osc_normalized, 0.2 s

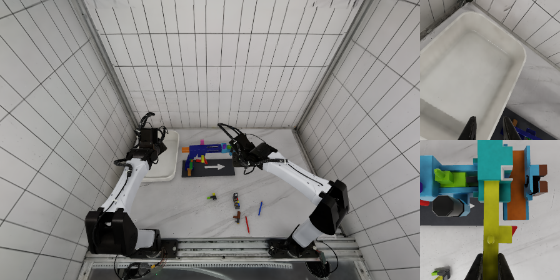R 339 -86 206, 53 4 -85, 3 -100 -2, 13. L 390 322 237, 70 17 -69, 51 -80 32, 22. Camera -120 61 893, 65 0 -76, 0 -100 0

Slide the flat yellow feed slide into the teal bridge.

[0.040, 0.001, 0.002, 0.000, 0.000, 0.000, 1.00, 0.000, 0.000, 0.000, 0.000, 0.000, 0.000, 0.54]
